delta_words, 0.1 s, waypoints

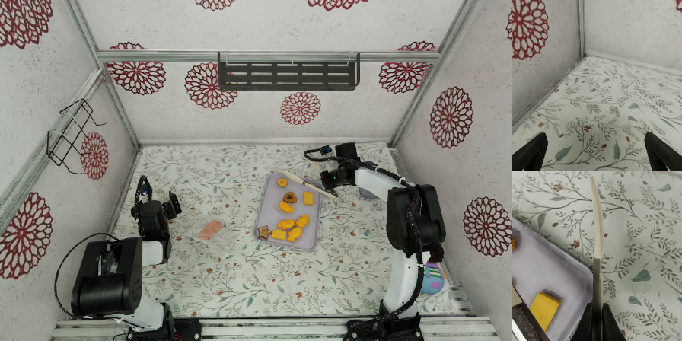R 271 809 644, -17 83 54, 94 -4 35, 9. L -331 765 520, -34 29 90, 93 -5 37, 93. Camera 877, 0 76 65, 100 0 0

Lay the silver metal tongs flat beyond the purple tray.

R left 1 up 9 away 74 tipaway 2 ccw 5 tipleft 2 close 7 L right 0
